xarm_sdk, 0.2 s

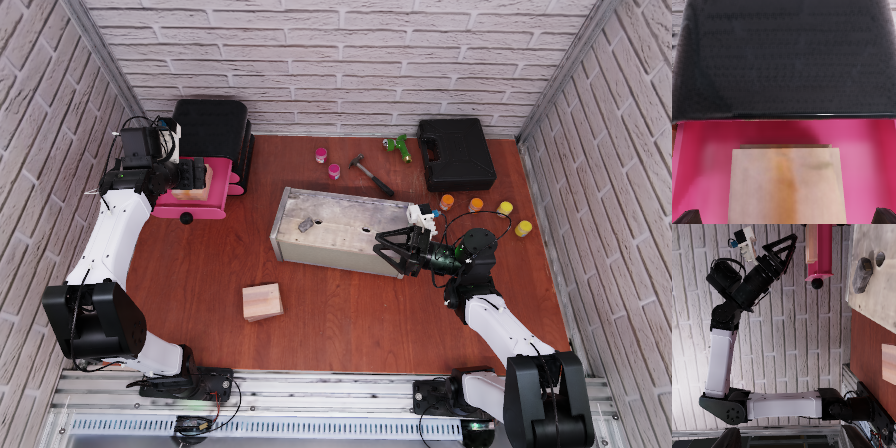R 261 -107 237, 20 98 -1, -3 0 -100, 47. L 436 349 216, 68 2 -73, 3 -100 0, 82. Camera -94 -28 961, 48 2 -88, 6 -100 1
right.set_servo_cartesian([261.2, -107.0, 236.7, -90.4, 1.6, -11.7])
right.set_gripper_position(453)
left.set_servo_cartesian([436.3, 349.4, 215.6, -179.9, -43.2, 1.7])
left.set_gripper_position(789)

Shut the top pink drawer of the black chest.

right.set_servo_cartesian([261.2, -107.0, 236.8, -90.4, 1.6, -11.7])
right.set_gripper_position(458)
left.set_servo_cartesian([407.5, 347.3, 236.3, -179.9, -43.6, 1.4])
left.set_gripper_position(787)
